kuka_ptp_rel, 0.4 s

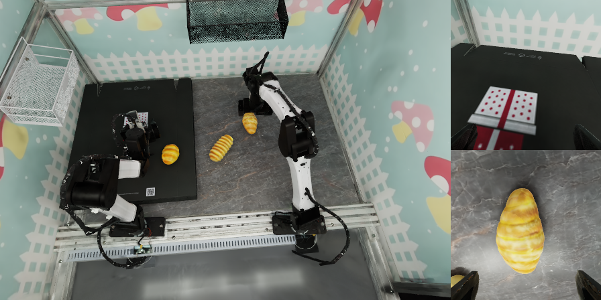R joints 19 133 121 -70 3 17, 461 -154 83, 14 -1 -99, 2 -100 1, 93. L joints -5 89 22 49 -18 -5, 395 323 111, 93 24 -29, 25 -97 0, 93. Camera -166 -7 965, 46 -2 -89, -2 -100 1

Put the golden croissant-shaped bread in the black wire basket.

R: PTP_REL {A1 -0.02, A2 3.86, A3 0.09, A4 3.57, A5 -0.07, A6 -0.09}
